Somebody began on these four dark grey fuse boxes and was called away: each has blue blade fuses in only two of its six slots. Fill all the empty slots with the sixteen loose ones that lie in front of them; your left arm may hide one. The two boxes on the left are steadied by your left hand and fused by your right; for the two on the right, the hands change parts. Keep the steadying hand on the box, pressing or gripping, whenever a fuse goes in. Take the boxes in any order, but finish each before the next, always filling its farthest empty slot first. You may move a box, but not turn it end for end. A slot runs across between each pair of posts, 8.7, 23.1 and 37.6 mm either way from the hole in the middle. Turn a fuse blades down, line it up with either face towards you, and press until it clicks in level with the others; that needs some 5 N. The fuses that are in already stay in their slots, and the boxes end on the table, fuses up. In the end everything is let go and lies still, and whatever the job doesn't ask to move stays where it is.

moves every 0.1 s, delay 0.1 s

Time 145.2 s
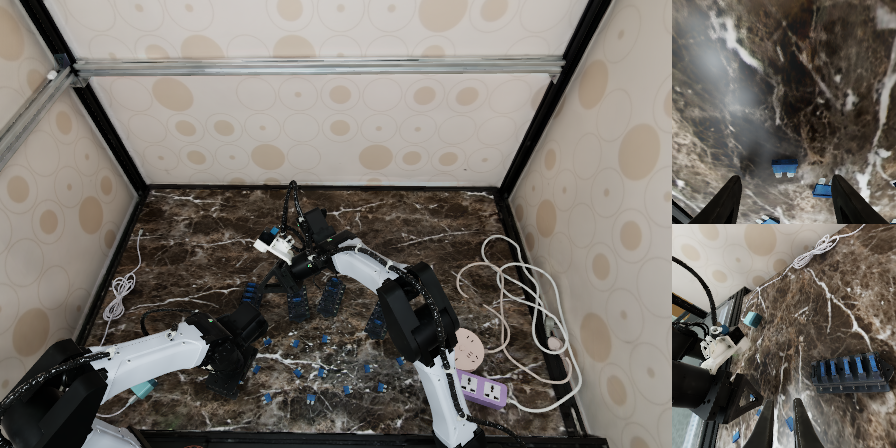C552 R458700362414543473504558581015 L445729320502600500528499596064

L503496504
hold
hold
hold
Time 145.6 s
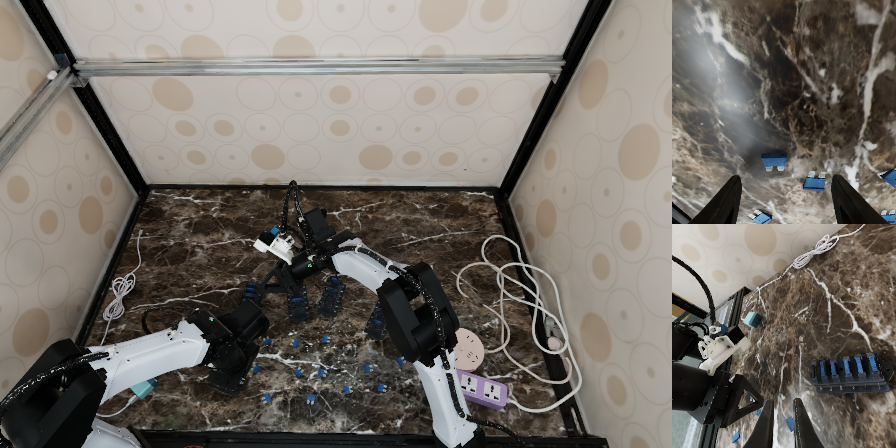C552 R458700362414543473504558581015 L446728322503600502528497596064

L501500498499501500494
L503501496499502500494
L503502496499502501489
L503503496498502501489
L502503497498501501489
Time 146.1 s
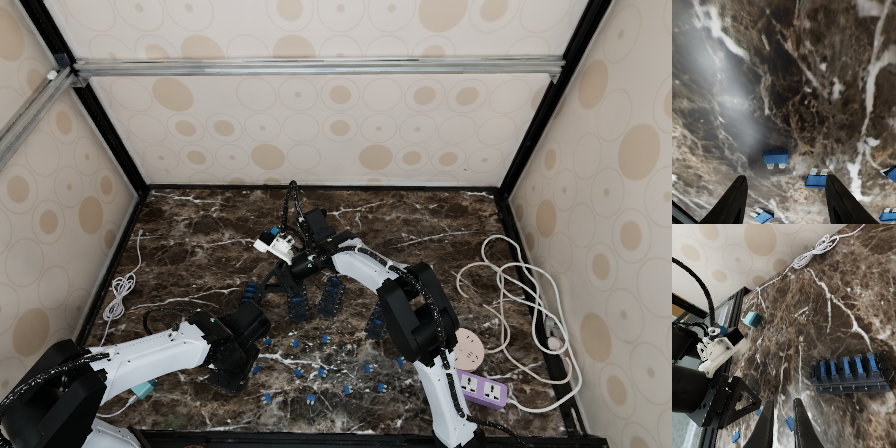C552 R458700362414543473504558581015 L447728321503600502529497596053

L500503498498500501489
L499504497498500501489
L499504497498500501491
L499504497
